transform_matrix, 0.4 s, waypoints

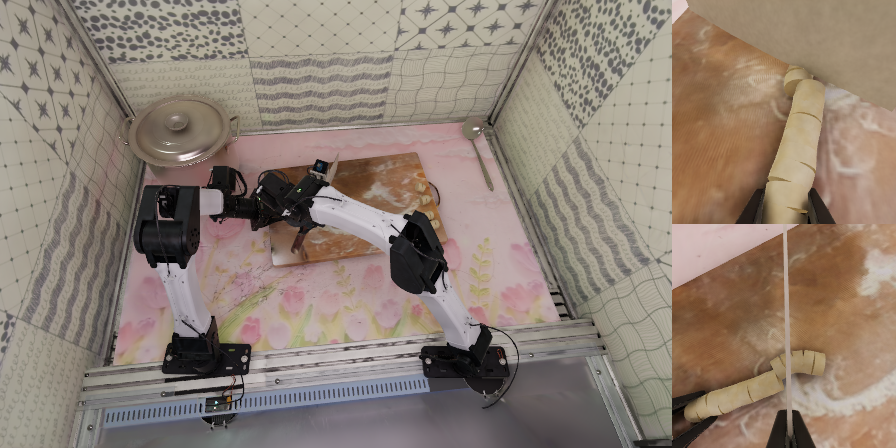R 357 59 124, 62 -17 -76, -33 -94 -5, 3. L 389 154 35, 21 -85 -48, -97 -24 1, 25. Camera -185 20 944, 51 -1 -86, 1 -100 2
right matrix: 0.711 -0.325 0.623 0.357 -0.280 -0.944 -0.172 0.059 0.645 -0.052 -0.763 0.124; gripper: 0.003
left matrix: 0.123 -0.970 0.211 0.389 -0.464 -0.244 -0.851 0.154 0.877 0.007 -0.480 0.035; gripper: 0.025

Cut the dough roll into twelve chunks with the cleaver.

right matrix: 0.723 -0.337 0.604 0.356 -0.250 -0.942 -0.226 0.042 0.644 0.012 -0.765 0.123; gripper: 0.000
